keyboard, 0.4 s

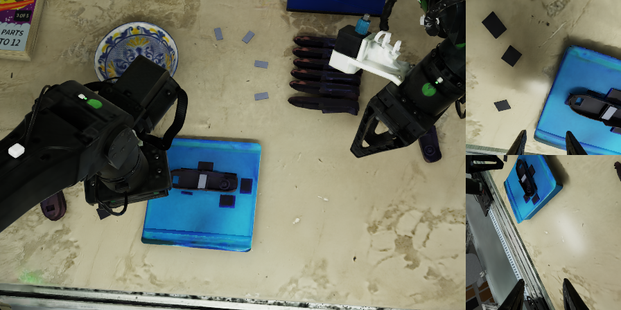R 134 722 250, -56 76 -33, 51 63 59, 39. L -153 795 210, 4 100 -2, 98 -3 19, 38. Camera 860, -4 95 31, 100 4 0

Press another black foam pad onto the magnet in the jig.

R> x1 L> a31 f12 s8 q8 j1
